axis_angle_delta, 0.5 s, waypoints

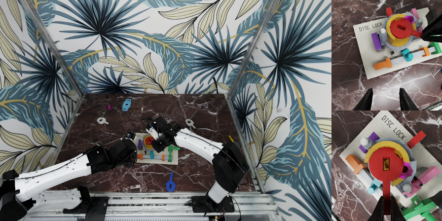R 263 -29 108, 20 36 -91, 70 -71 -12, 11. L 195 91 141, 47 -24 -85, -34 -94 8, 38. Camera -113 -65 890, 62 -1 -79, -1 -100 1

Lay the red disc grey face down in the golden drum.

right position: -0.2 0.4 -1.0; rotation: 0.09 -1.00 -0.01 7.5; gripper: 0.0
left position: 0.0 0.0 0.0; rotation: -0.04 -0.63 0.77 0.4; gripper: 3.8
